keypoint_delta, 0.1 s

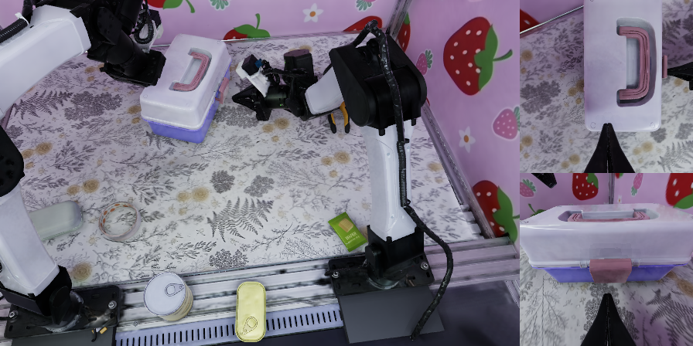R -55 635 587, -91 33 25, 27 2 96, 0. L -232 524 538, 10 91 40, 96 1 -27, 0. Camera 697, 0 86 50, 100 0 0

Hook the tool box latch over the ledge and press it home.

R504493500501500502501500502 L501502503505499501505499502
